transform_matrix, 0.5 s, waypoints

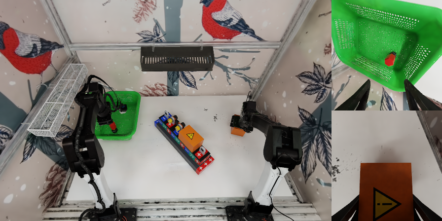R 469 -390 44, 47 -15 -87, -31 -95 0, 72. L 441 376 172, 33 3 -94, -91 -24 -33, 66. Camera -111 72 887, 64 -1 -77, -2 -100 0
right matrix: 0.828 -0.306 0.470 0.469 -0.264 -0.952 -0.155 -0.390 0.495 0.004 -0.869 0.044; gripper: 0.072
left matrix: 0.239 -0.914 0.329 0.441 -0.970 -0.242 0.031 0.376 0.052 -0.326 -0.944 0.172; gripper: 0.066

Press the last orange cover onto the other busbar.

right matrix: 0.845 -0.243 0.475 0.462 -0.211 -0.970 -0.122 -0.362 0.491 0.003 -0.871 0.087; gripper: 0.030
left matrix: 0.144 -0.859 0.492 0.414 -0.972 -0.217 -0.094 0.335 0.188 -0.464 -0.866 0.168
